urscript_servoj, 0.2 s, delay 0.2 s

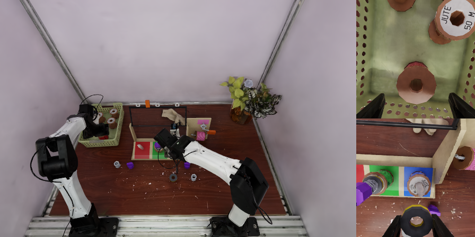R joints 50 96 77 -46 24 42, 309 -52 158, 55 1 -83, 4 -100 2, 39. L joints 11 116 88 -42 0 -1, 454 389 76, 33 7 -94, 19 -98 0, 85. Camera -112 -68 900, 63 0 -77, -1 -100 -1
servoj([0.8812, 1.6678, 1.3375, -0.8073, 0.4214, 0.7268]) # right
rq_move(147) # right
servoj([0.1916, 2.0225, 1.5366, -0.7370, -0.0085, -0.0127]) # left
rq_move(21) # left

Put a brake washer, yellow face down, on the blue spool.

servoj([0.8549, 1.6561, 1.3239, -0.7431, 0.4686, 0.7439]) # right
rq_move(255) # right
rq_move(19) # left
